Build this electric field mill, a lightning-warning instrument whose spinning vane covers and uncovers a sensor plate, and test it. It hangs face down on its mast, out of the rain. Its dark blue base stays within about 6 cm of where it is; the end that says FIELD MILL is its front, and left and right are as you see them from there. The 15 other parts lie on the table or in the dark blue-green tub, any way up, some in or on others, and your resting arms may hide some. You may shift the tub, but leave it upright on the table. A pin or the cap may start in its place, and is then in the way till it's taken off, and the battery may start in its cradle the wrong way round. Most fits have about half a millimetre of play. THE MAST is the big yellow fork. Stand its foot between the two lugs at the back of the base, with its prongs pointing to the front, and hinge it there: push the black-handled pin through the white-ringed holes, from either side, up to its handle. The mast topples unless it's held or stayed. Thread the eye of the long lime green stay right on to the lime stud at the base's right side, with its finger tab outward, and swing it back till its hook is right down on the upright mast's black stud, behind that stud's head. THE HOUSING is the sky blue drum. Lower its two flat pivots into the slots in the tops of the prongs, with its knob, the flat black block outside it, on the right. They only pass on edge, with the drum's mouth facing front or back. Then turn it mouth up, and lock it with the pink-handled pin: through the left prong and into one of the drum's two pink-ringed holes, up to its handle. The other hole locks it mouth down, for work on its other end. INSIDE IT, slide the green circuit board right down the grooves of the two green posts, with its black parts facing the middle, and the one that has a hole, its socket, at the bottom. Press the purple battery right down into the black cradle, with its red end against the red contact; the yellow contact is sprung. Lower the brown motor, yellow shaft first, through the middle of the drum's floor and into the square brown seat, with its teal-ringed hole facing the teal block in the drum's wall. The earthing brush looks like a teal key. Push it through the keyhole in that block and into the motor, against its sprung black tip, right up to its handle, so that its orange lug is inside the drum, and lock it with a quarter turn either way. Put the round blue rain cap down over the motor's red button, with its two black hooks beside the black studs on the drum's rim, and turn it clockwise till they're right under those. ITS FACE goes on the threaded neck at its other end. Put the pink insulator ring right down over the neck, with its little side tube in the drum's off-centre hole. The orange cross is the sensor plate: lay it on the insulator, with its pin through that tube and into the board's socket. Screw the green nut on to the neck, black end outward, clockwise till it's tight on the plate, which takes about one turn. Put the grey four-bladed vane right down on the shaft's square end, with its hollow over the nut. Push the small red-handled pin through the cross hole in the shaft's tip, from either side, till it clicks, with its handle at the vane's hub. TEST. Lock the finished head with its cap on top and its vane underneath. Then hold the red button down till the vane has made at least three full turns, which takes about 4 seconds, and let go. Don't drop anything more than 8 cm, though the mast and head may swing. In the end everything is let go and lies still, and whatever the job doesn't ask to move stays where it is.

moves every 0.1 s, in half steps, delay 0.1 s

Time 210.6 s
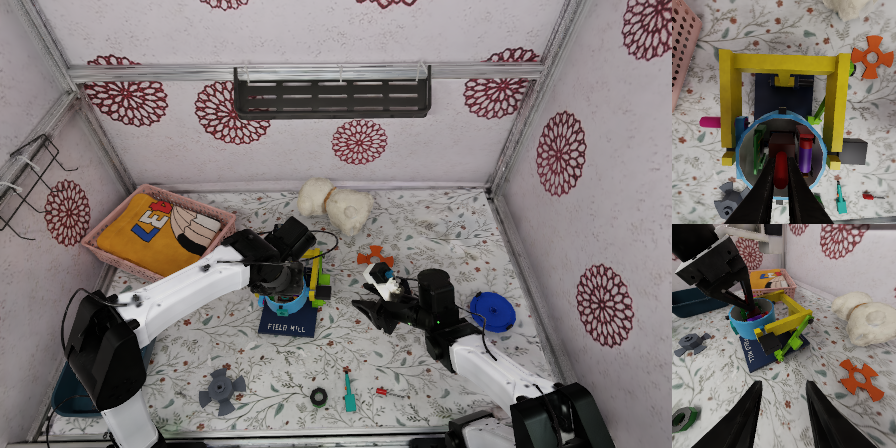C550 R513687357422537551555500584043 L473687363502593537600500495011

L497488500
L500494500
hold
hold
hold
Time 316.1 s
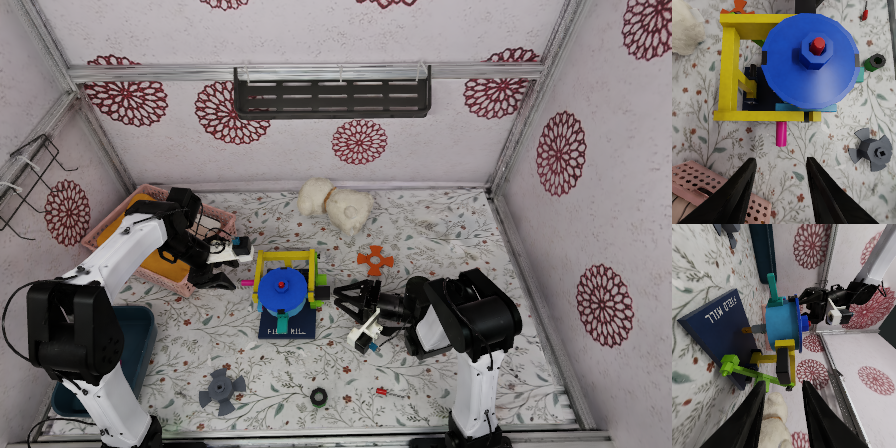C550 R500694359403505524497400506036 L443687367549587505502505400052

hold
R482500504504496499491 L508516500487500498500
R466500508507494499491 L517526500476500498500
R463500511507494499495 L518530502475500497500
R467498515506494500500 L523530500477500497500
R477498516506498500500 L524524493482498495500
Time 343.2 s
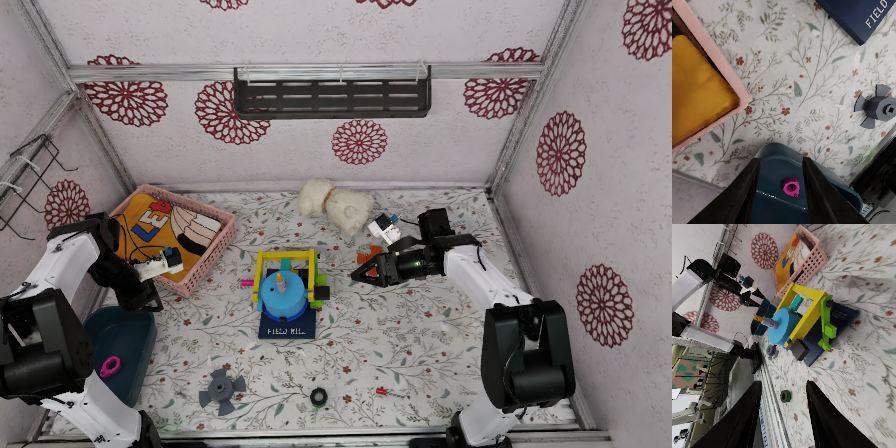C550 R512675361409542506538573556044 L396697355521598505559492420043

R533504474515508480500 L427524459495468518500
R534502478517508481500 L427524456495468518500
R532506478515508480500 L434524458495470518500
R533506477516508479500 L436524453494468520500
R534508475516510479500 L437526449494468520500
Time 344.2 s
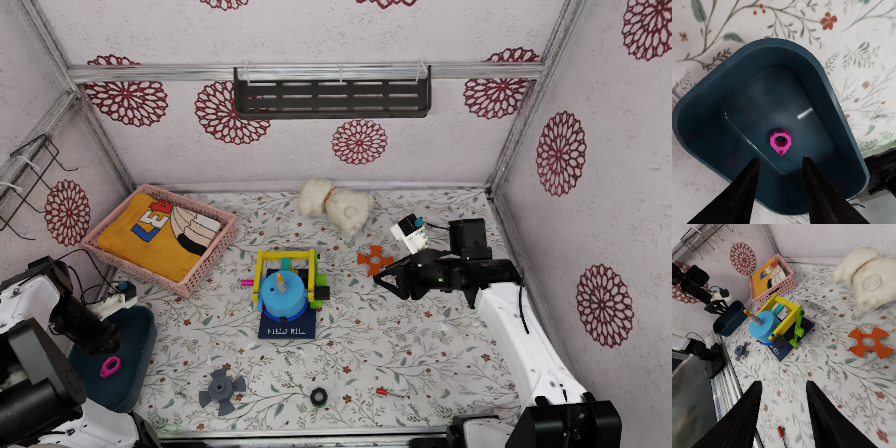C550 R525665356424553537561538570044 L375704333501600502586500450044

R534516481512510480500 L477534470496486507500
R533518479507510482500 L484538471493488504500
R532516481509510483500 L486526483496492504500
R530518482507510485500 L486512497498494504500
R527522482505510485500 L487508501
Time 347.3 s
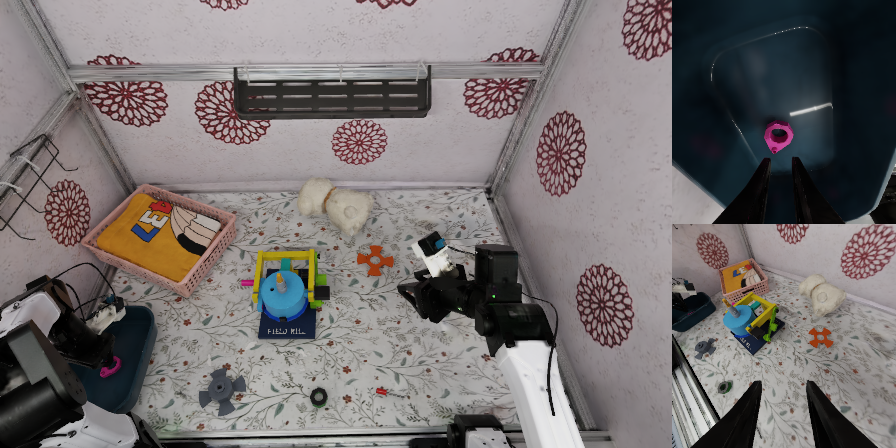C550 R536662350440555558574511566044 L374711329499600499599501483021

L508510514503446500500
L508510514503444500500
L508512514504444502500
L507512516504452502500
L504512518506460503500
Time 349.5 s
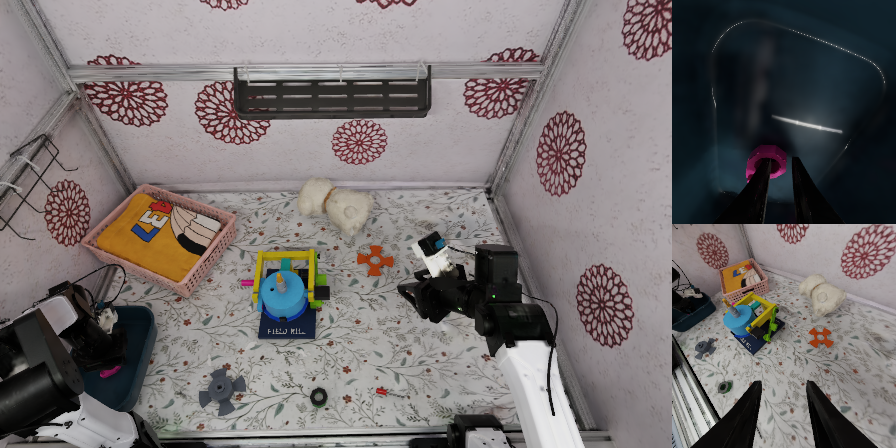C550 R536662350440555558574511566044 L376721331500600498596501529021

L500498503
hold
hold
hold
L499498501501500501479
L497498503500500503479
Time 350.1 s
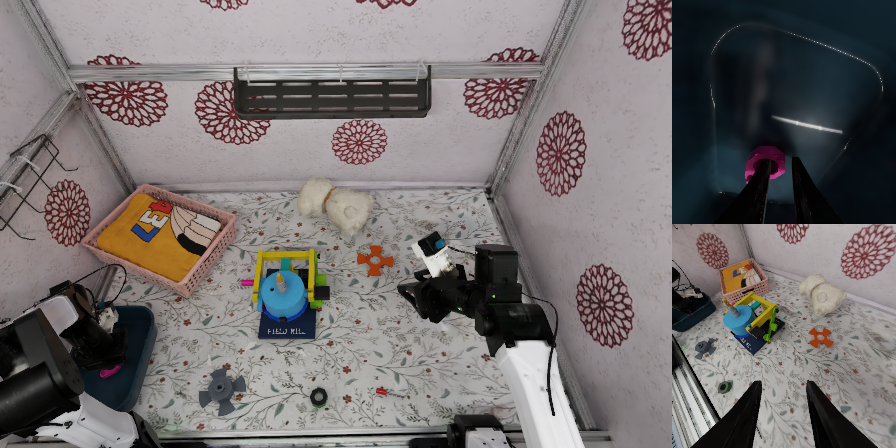C550 R536662350440555558574511566044 L376721332499600499596501529009

L499498501499500501491
L499498501499500501492
L497498500500500500492
hold
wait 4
R487492512497502511517 L500468500
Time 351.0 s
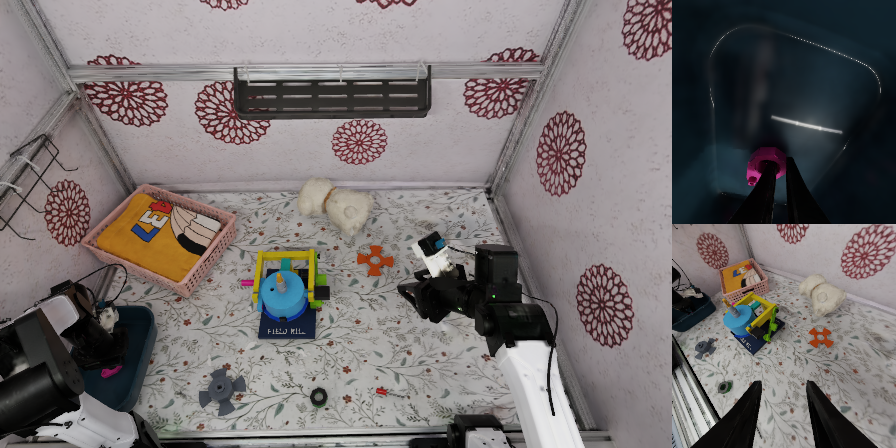C550 R536662350440555558574511566044 L376721332499600499596501529009

R474484525494502525517 L503438497
R473482526495502527510 L501436499
R468476528497500531500 L505428511506506503492
R463470528496500534500 L514430517507512502492
R463468530496498537500 L515430524508516503492
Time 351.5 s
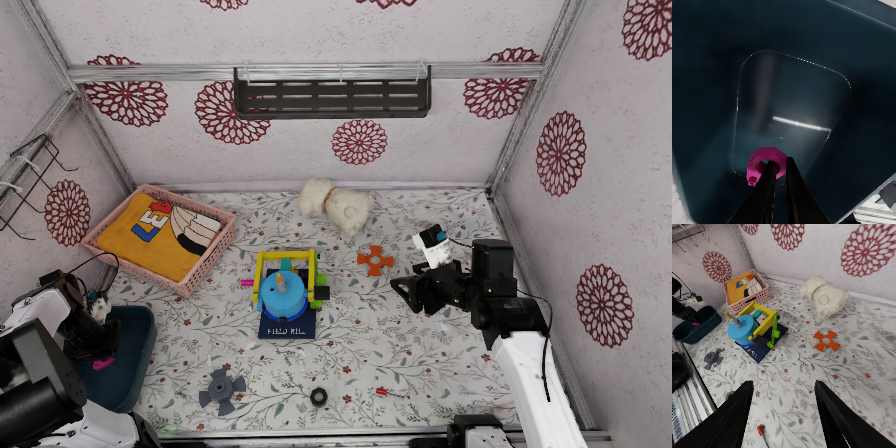C550 R533661354435549558574525563061 L376710334498600501596502528009

R458466532494498539500 L520428539517522506492
R457462533491498542500 L526432550523528506492
R460464527494496537500 L526446544521526505492
R458462526492494541500 L530450554524530505492
R454460525489492544500 L533450563527532508492
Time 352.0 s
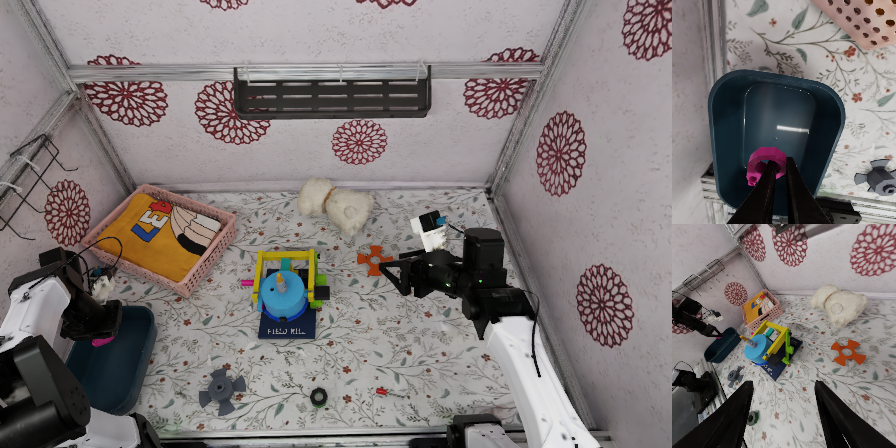C550 R527658360425538555566545560061 L379698342493599513599505514009

R461466518492492535500 L529458556525528506492
R460464516488490537500 L530456563530528508492
R459462515488488539500 L531454573534530509492
R463468511489490532500 L527460566531526509492
R460472508487488532500 L534458573535530508492
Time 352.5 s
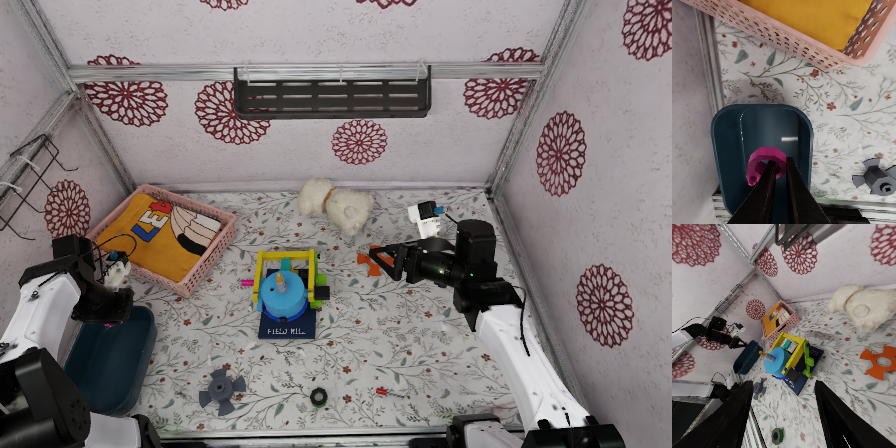C550 R521655364416525548552565556061 L386693350493597525600508497009

R459470506484484535500 L539456579538532508492
R453472506479480536500 L555454586542538509492
R453478503475478538500 L562456588545540509492
R455476496474476536500 L568456582544540508492
R456474492474474536500 L572462578544540508492
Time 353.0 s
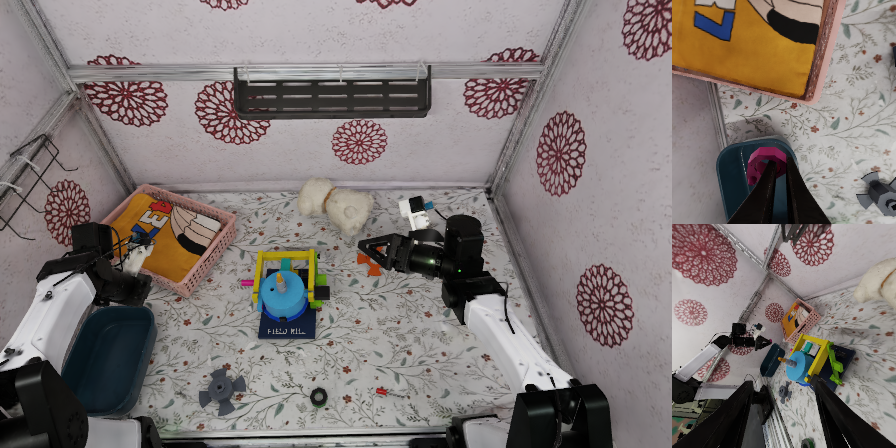C550 R514654365408514537532582548061 L396687362496590544596515478009

R458476488472472532500 L576462571544540505492
R458480482473470529500 L579460568544540505492
R471480484481478521500 L555462552535528502492
R471486481481478518500 L560456551537528504492
R471488478480476517500 L565456548538530502492
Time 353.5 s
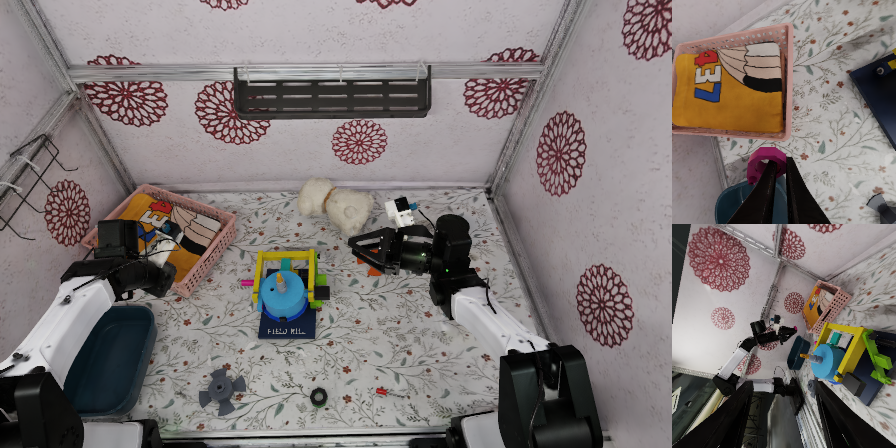C550 R508653364403504522511593534061 L408683371504581559590523463009

R475494483483478514500 L560462539532526502492
R475500480480478511500 L566456537537528501492
R476500478477476511500 L571452537540530501492
R478498480483480508500 L563456531534528501492
R478508485480482505500 L569450531535530499492
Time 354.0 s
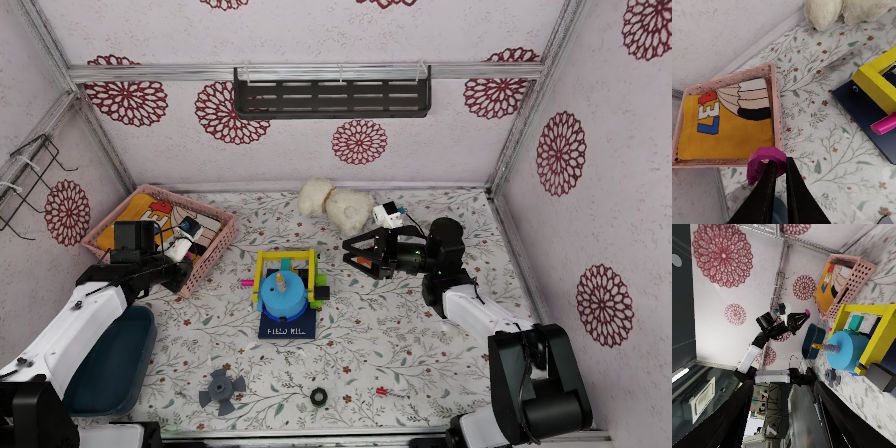C550 R504654361400499508501598520061 L420680375514572568582531452009

R478514488480486505500 L574446528538530499492
R480512491484490504500 L567452524535528499492
R468510489489490503500 L573448518537530498492
R454500486494490503500 L576442519540530498492
R456496489499490501500 L569446514535526496492
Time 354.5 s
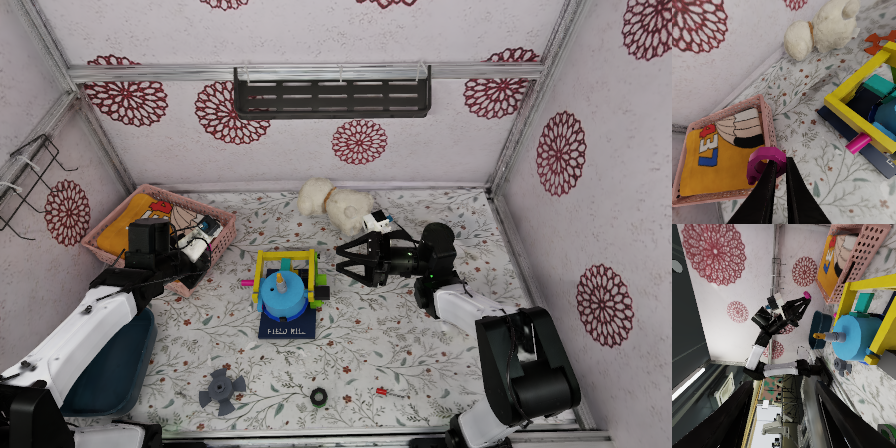C550 R499658358400498500498600509061 L432675377524562574574538444009

R470494498 L575440509538530497492
R489488508 L578438506540530495492
R493486510506504503500 L569444503537528495492
R491486511506504503500 L575438497538530494492
R493486510506504503500 L578434495541530494492
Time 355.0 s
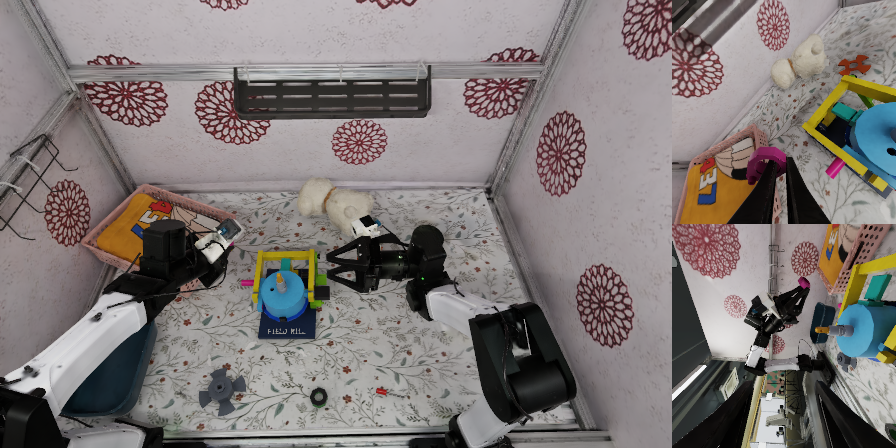C550 R496659356400498496498600507061 L444670377537551578565546439009

R493486510 L571438493538526494492
R494488508 L574434487540528492492
R497494506 L574430485541528491492
L567434486537526492492
L571430479541528491492
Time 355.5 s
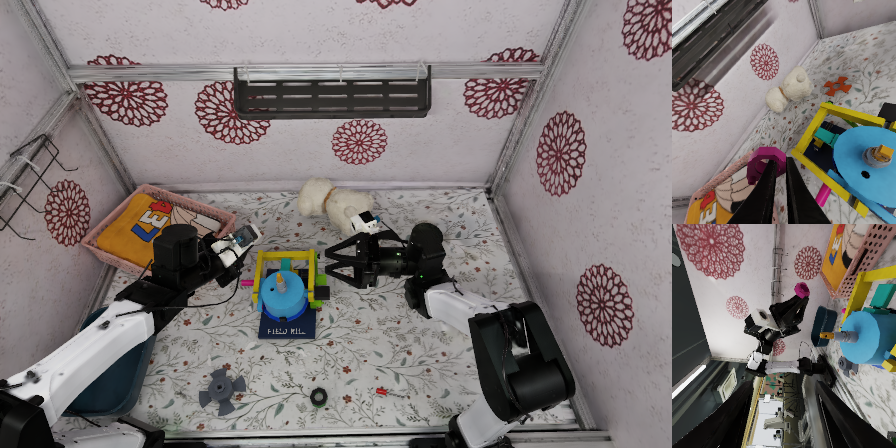C550 R495657357400497498497600509061 L458664374550539577555554437009

L574428473543530490492
L566436473540526490492
L569432467543528487492
L567428463547528485492
L559434466543526487492
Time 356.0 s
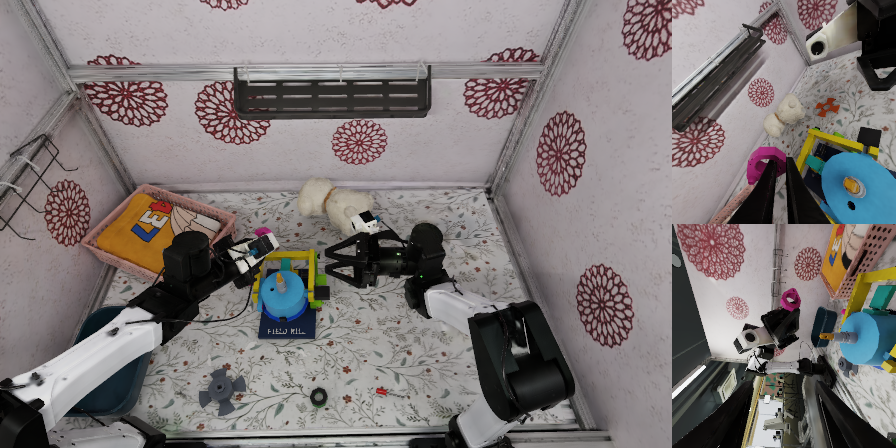C550 R495657358400497498497600509061 L469659369563525574547563438009

L563442459546528484492
L567452452548530481492
L555462459540526484492
L549474459536524485492
L540476461534520487492
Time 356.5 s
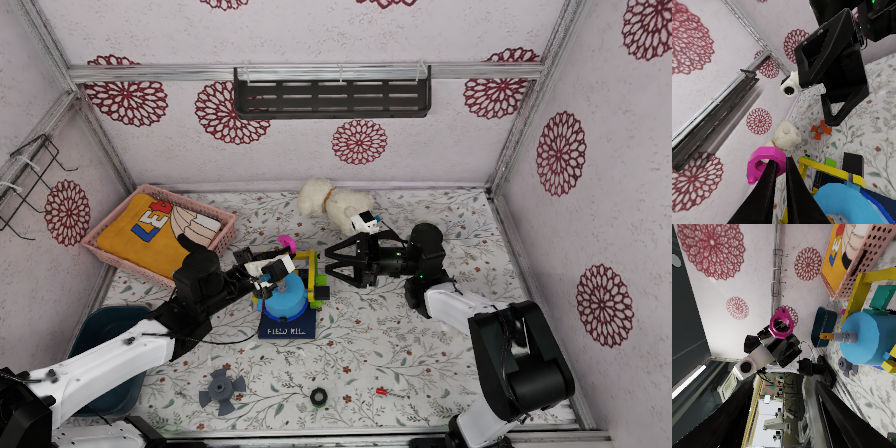C550 R495657358400497498497600509061 L480657362575510566542570442009

L540486458533520488492
L533486465526518489492
L523484472521514491492
L516484473519512490492
L516490473516510493492
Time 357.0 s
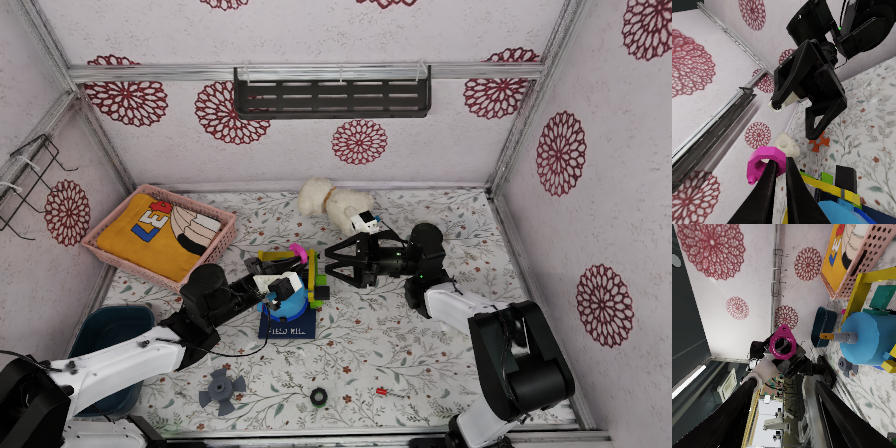C550 R495657358400497498497600509061 L485658357580502560539574445009

L515498475514510495492
L513498479511508495492
L512498480511508495492
L512498480511508495492
L512498480511508495492
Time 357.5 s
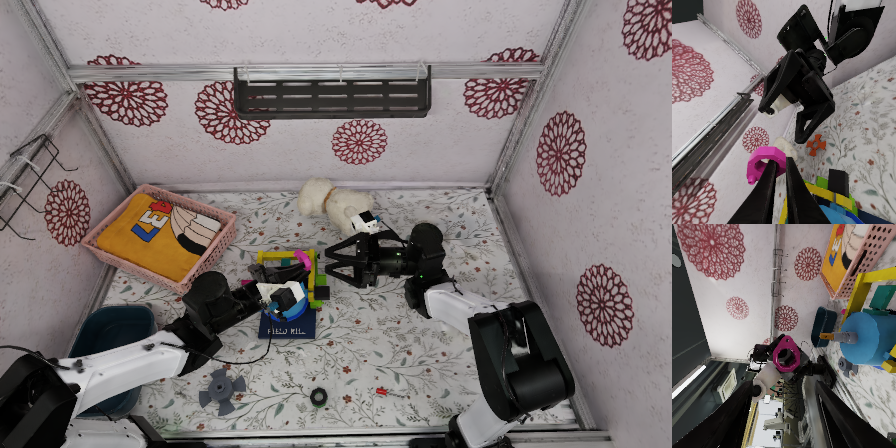C550 R495657358400497498497600509061 L487661354582501557537575445009

L509494483510508496492
L509490486510506496492
L506486489509506495492
L504486490509504495492
L504486490509504495492
L504486490509504495492
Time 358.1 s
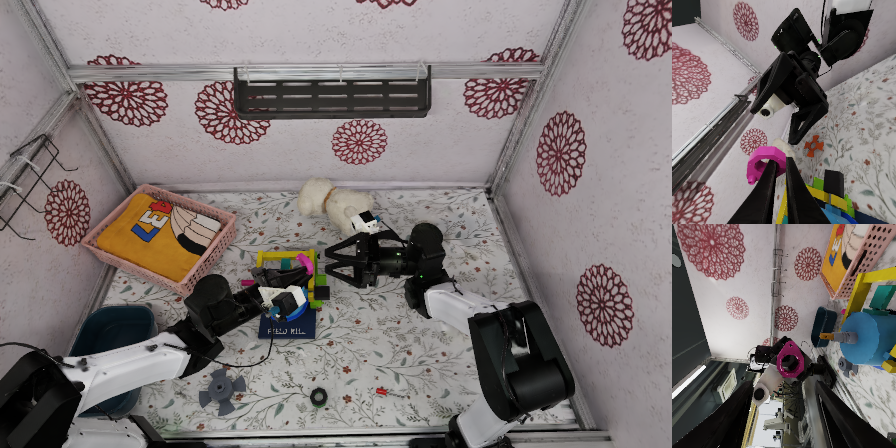C550 R495657358400497498497600509061 L488662353583501556536575445009

L503490492509504495492
L503492494507502496492
L500496497
L501496499
hold
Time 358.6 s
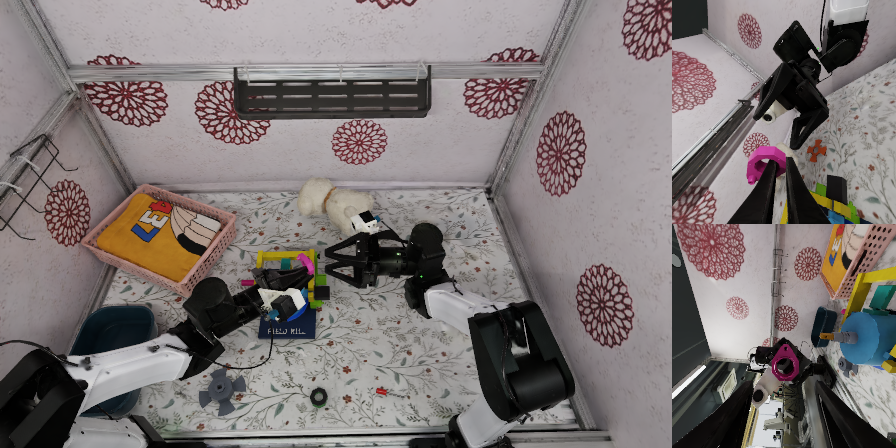C550 R495657358400497498497600509061 L488660352584496554537577448009

hold
hold
L499504501
L499504501
L499504501
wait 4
R486498497
R473498495500500497500
R466496494
R473494501
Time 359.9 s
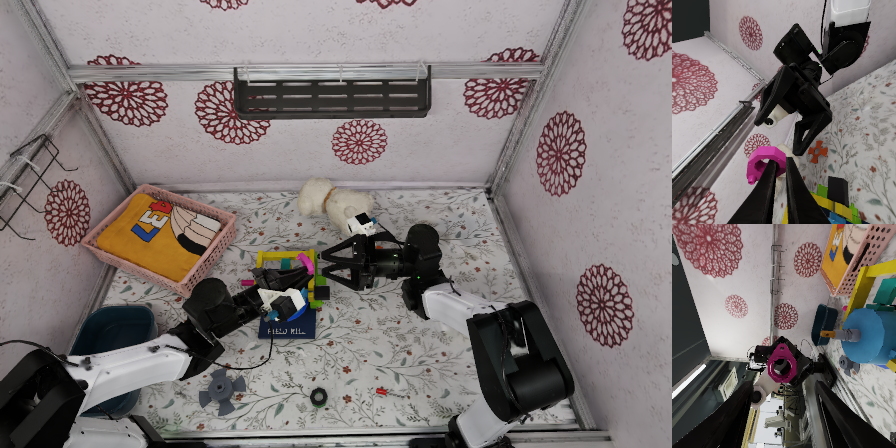C550 R492658355400498495498600507061 L488660352584496554537577448009

R480486508507506499500
R481480512508506500500
R480478511510506502500
R483476511510506502500
R483478511510506502500
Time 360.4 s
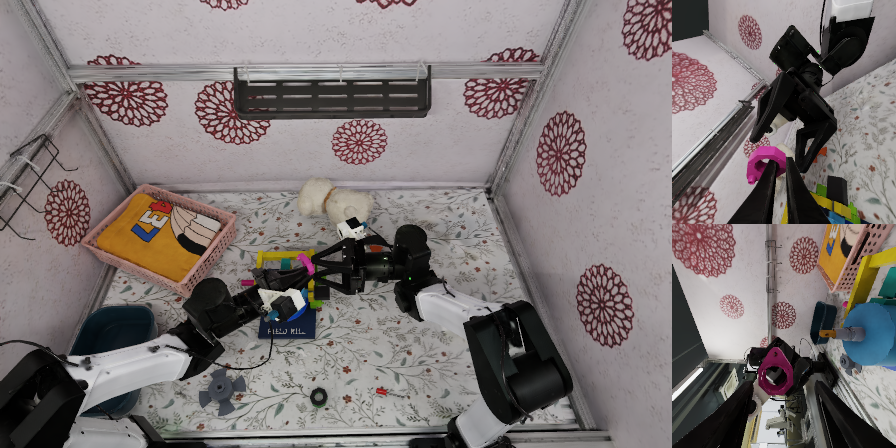C550 R489659355400500496500600506061 L488660352584496554537577448009

R481478512510506502500
R484478512510504502500
R490480513508504503500
R494482514508504503500
R495484513508504503500
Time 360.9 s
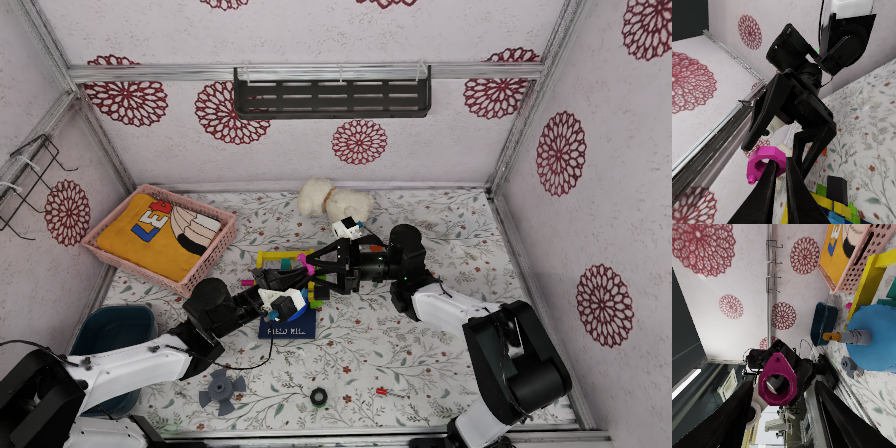C550 R487659355400500496500600506061 L488660352584497554537577448009

R495482513508504503500
R497480511508504503500
R497482508508502503500
R497486506507502502500
R499494501
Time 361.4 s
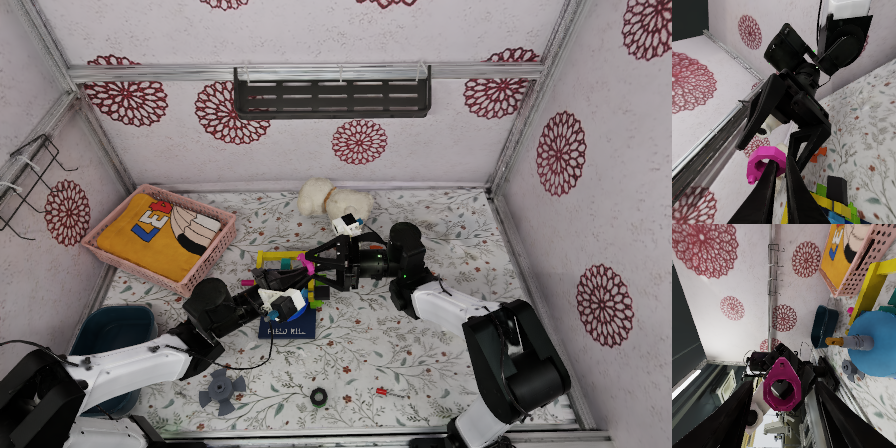C550 R486657356400499498499600509061 L488660352584497554537577448009

hold
hold
hold
R501500501500500500462
R503500503497502500462
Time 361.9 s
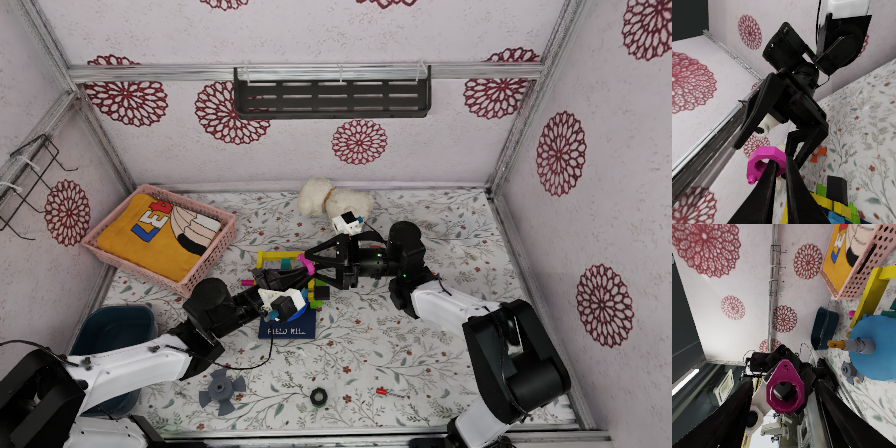C550 R486657356400499498499599510045 L488660352584497554537577448009

R503500503497502500479
R504498502497502500490
R504498502497502500490
R504500502497502500490
R504500502
R504500502
R504498502
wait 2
L501502499
hold
L500500497500500500514
L500502497500500500510
L500502497500502500508
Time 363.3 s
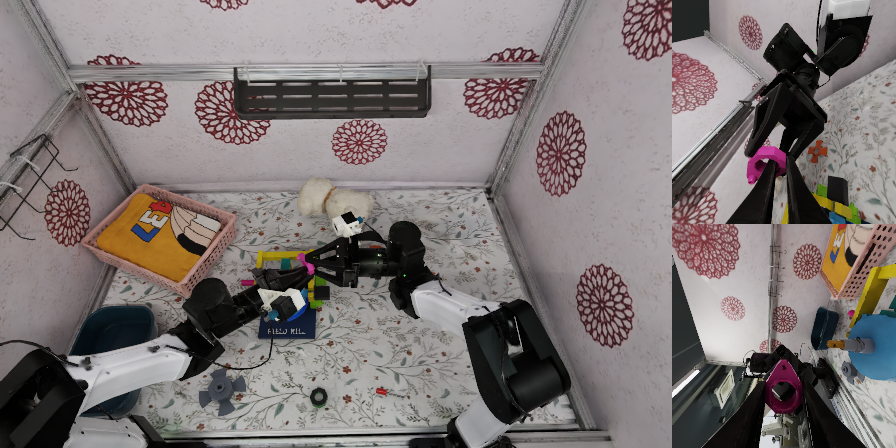C550 R486657357400499499499600508035 L488661352584497554537577448019

L501496499
L501496499
L501496499
L500496500
L500496500
L501496499
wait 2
L482502490499500501500
L464508477
L440520472493502507526
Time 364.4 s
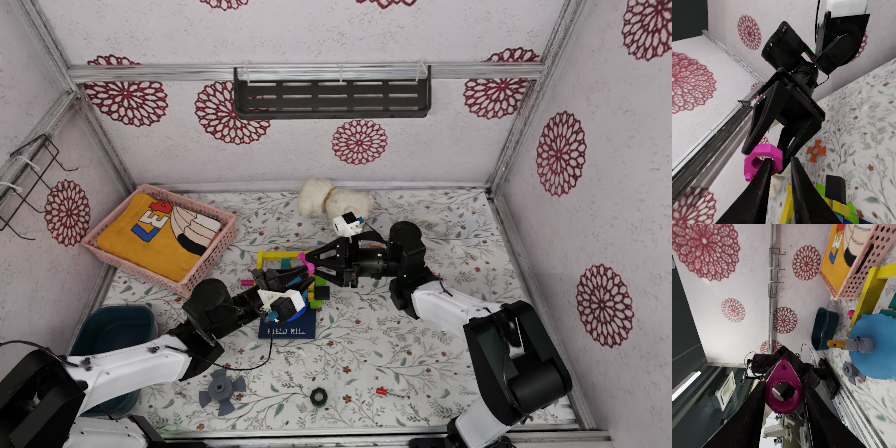C550 R486657357400499499499600508035 L487661350584497554536577447019

L426524474489500508526
L438522485489500508515
L448540497476500512500
L450558515466500516500
L451562522463498516500
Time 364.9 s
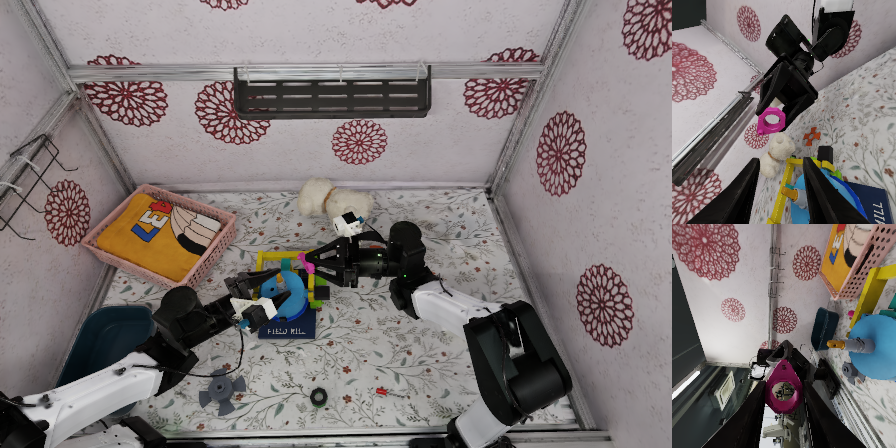C550 R486657357400499499499600509035 L473666349582506557535574442044

L449558519460498513500
L446546516459500509500
L456530512466500505500
R481500521509504495490 L450526506463500502500
R465500542519510490490 L446532499458500499500
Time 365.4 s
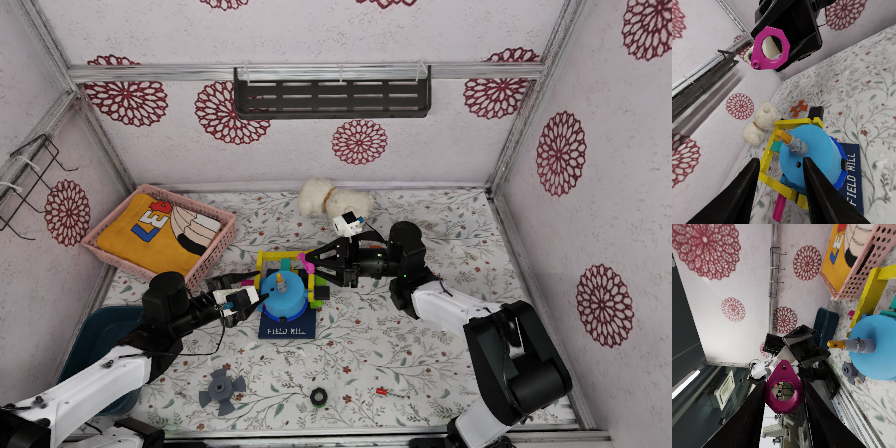C550 R486657357400499499499599510035 L461676354578525558534561428044

R467498543517510489490 L456522498465500498500
R458506554523512484490 L452518493462498495500
R452524563525514476490 L449516488459498492500
R446532568529514469490 L435512487455492488500
R446538565532514464490 L432510482454490483500
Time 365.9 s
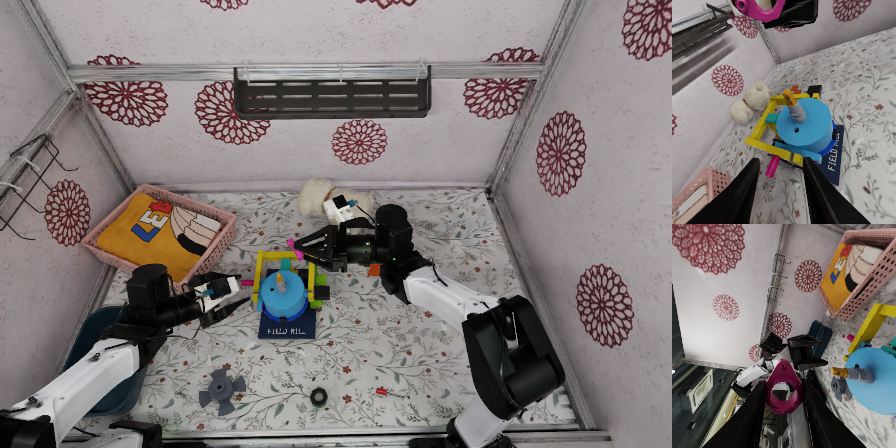C550 R479653365400506504507595530035 L448681356574537557542541419044

R454544556533510460490 L440504472454492478500
R458550549533508457490 L444498468455492474500
R464556537532504455490 L453488468461492471500
R468558530531500454490 L460484467464492471500
R471556522531496454490 L464478471471492473500
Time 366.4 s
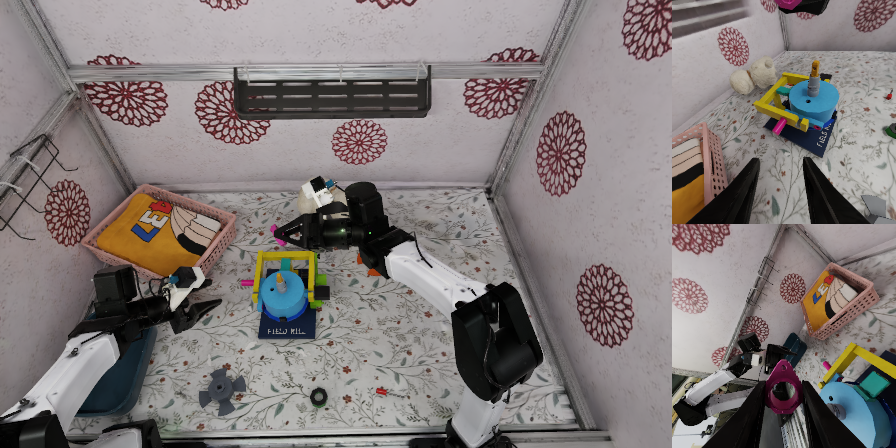C550 R470655372404524511526581552035 L434682353572541556555515418044

R476552518529494455490 L465474478478492474500
R479550509529490455490 L481476483486496480500
R483550505528488457490 L497480486492502486500
R484550501526486455490 L509484489496506490500
R489550497524484455490 L507484493499506493500
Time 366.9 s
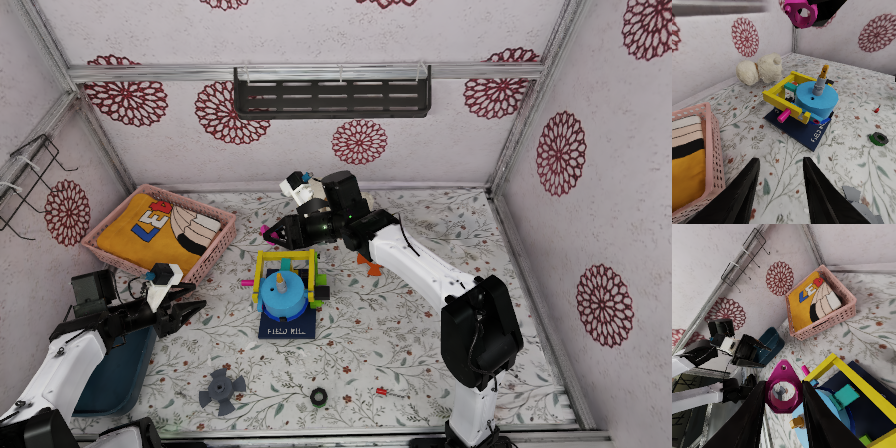C550 R466657374410541513538559571035 L428681351572540557561502421044

R493550493524482455490 L507482496500504494500
R497550489524480455490 L507484496500504494500
R502550484521478455490 L506486497
R503548480521476455490 L503490497
R506548477519474457490 L501494499
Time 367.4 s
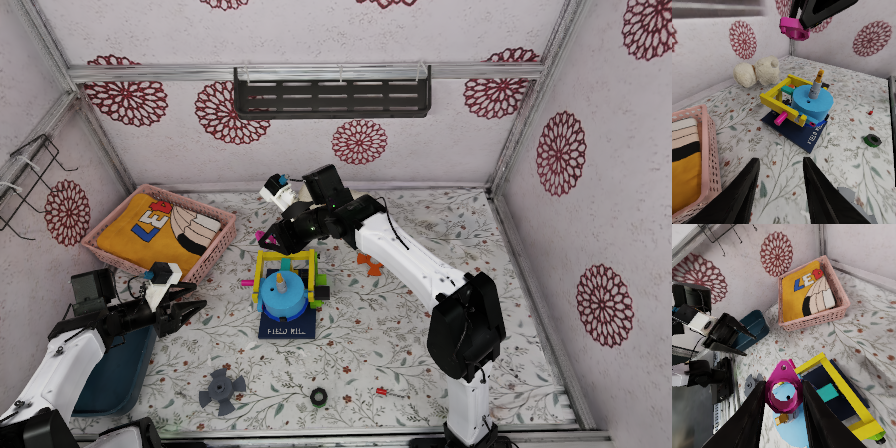C550 R464659372419558512538535586035 L429679351574539555560501420044

R510548473518474455490
R513548473516472456490
R515546472515470455490
R518544469514470456490
R521542466512468458490
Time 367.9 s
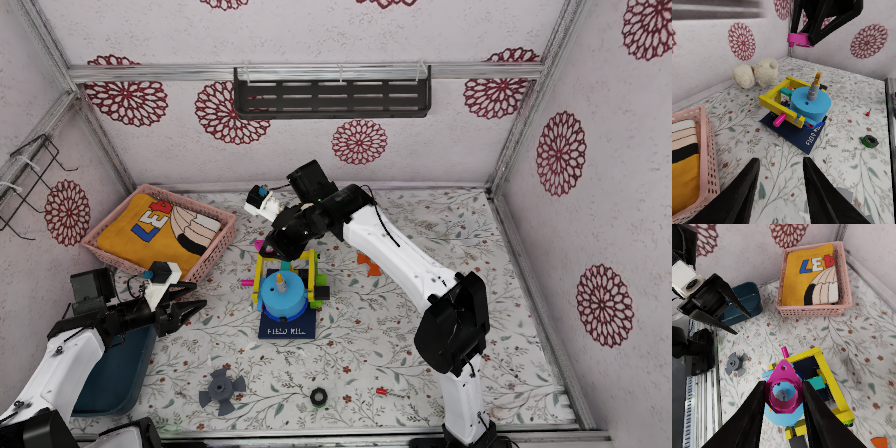C550 R464661369431571510527513595035 L429678351574538555559500420044

R523542464511468459490
R525540465509468461490
R525540468508470462490
R525536468506472463490
R516532476506474469490
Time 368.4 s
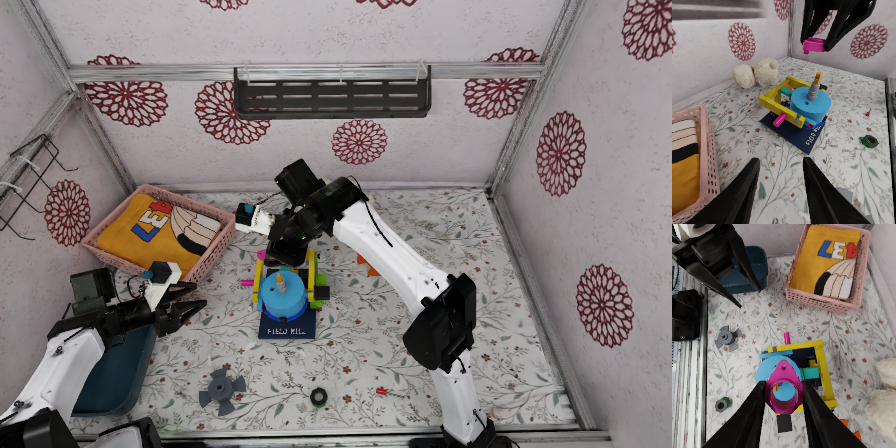C550 R467662364442581508509497600035 L429678351574538555559500420044

R507528482508478476490
R507534485500484480490
R509542486495492483490
R510544487490496484490
R509548486489498486490
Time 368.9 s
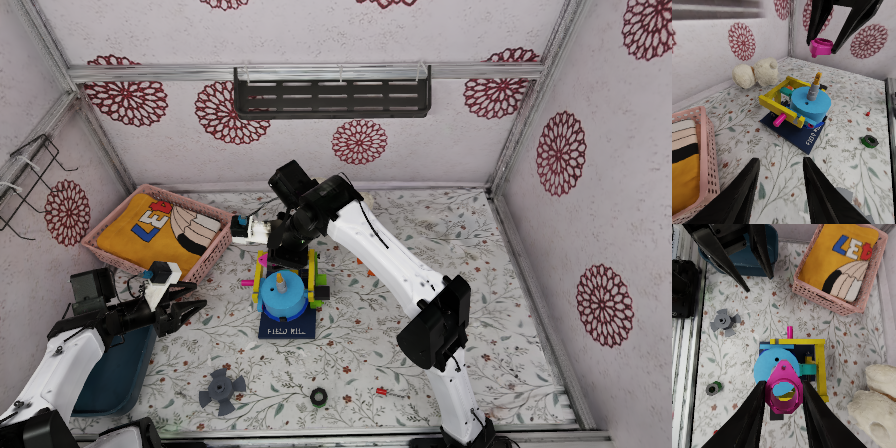C550 R467663362447585508499490600035 L429678351574538555559500420044

R510552485489500486490
R510548485489500486490
R505528487492500491490
R502510490496500496490
R502510490496500496490
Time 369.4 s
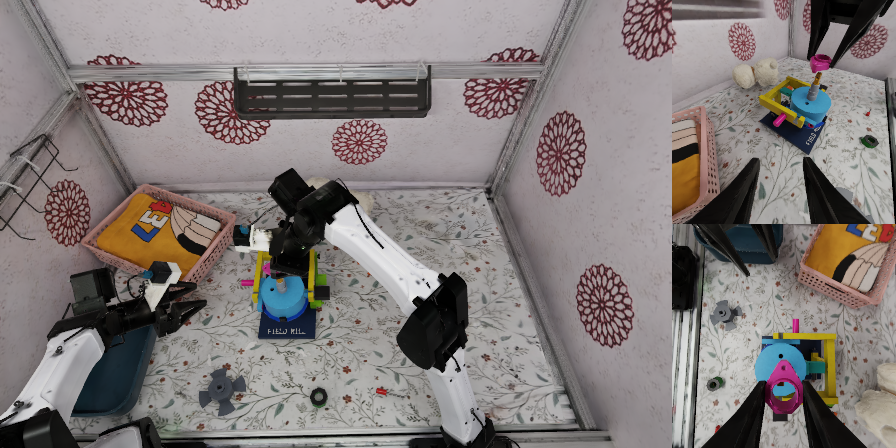C550 R468669361451587505498493600035 L429678351574538555559500420044

R502510490494500494490
R503510489494500494490
R504510490494500494490
R504508493496502496490
R503506497
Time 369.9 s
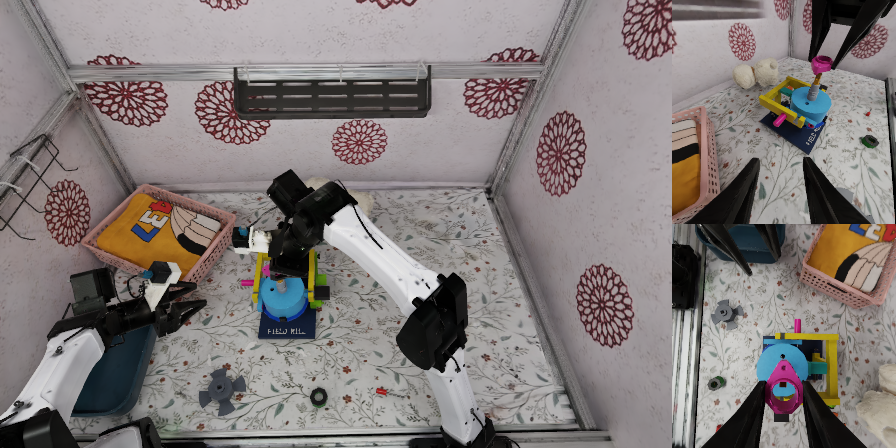C550 R468669360452588504497494600035 L429678351574538555559500420044

R501506499
R500504500
hold
hold
hold
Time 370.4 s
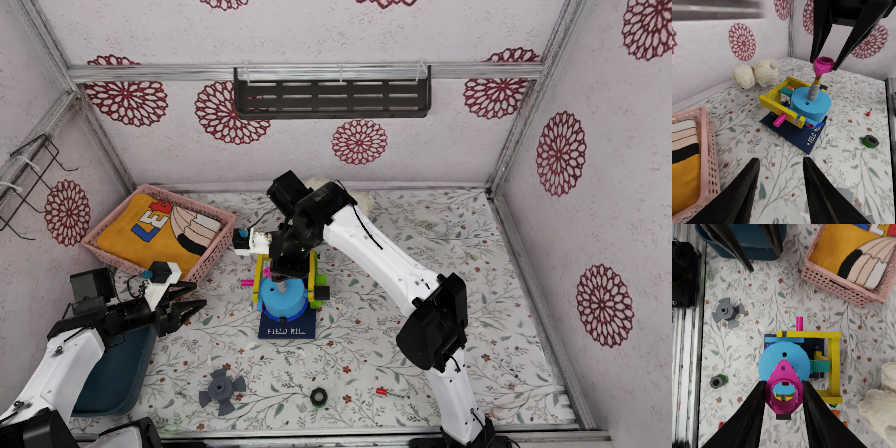C550 R469669359453588503497495600035 L429678351574538555559500420044

hold
hold
hold
hold
hold
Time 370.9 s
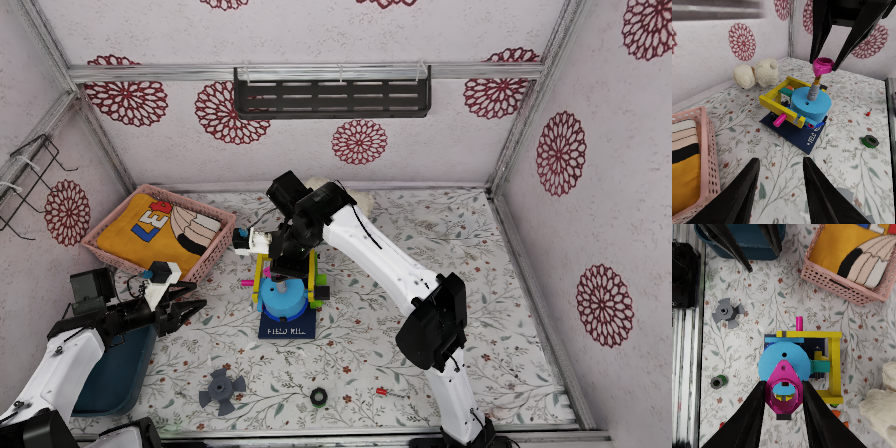C550 R469670360453588503498495600035 L429678351574538555559500420044

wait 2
R499506501499500499490
R500512503497502497490
R498516504
R500520503
R500514500
R500516500
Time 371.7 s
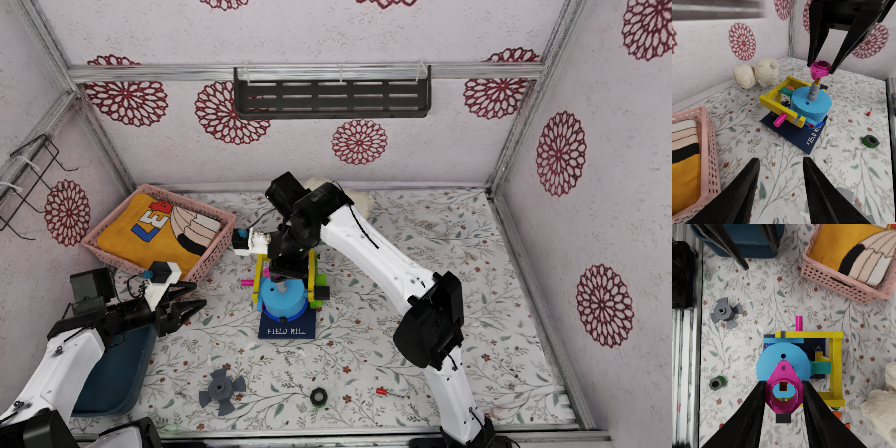C550 R468671360454589503499496600035 L429678351574538555560500420044

R501524501
R503522500
R503516503
R503512506503500503490
R504512504
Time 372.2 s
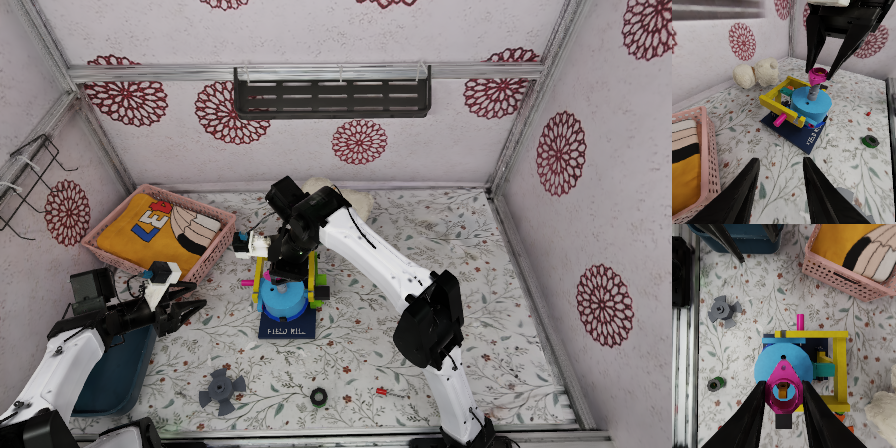C550 R468675361455589502499497600035 L429678351574538555560500420044

R507512502
R507502502503500503490
R507496499
R507492499
R507490499
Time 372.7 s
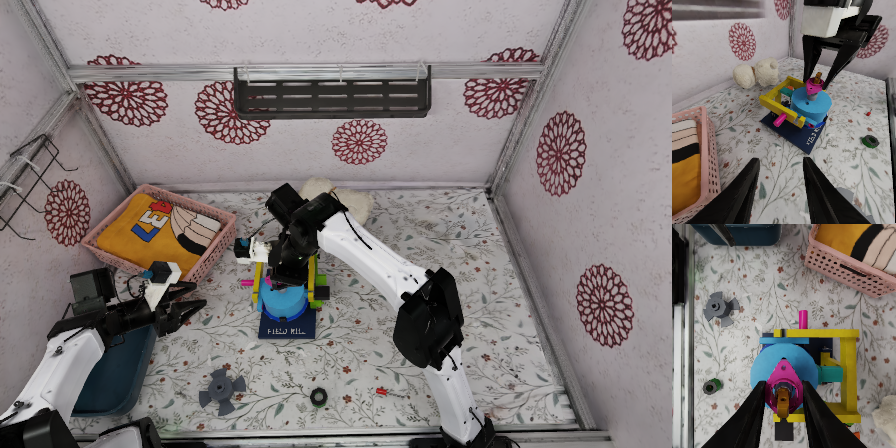C550 R468681361456590500499499600035 L429678351574538555560500420044

R506484500506500506490
R506482500506500506490
R504482502506500506490
R503480503507500507490
R503484503507500507490
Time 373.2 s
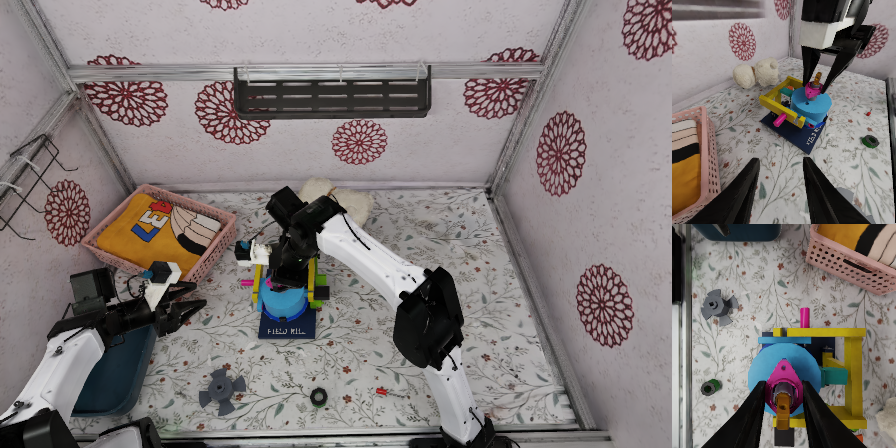C550 R468682361457590500499499600035 L429678351574538555560500420044

R504490504507500507490
R504492504507500507490
R500500500500500500490
hold
hold
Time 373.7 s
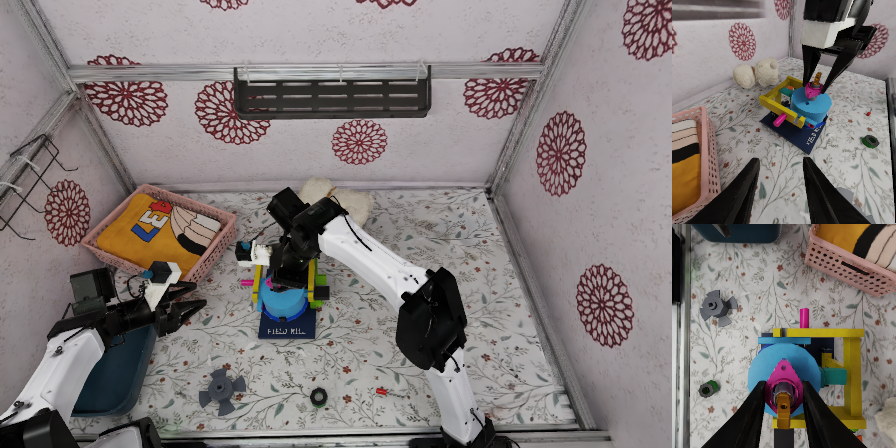C550 R468682361456590501499498600035 L429678351574538555560500420044

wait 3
R506504503
R508510503
R510516504
R510516502
R510522502
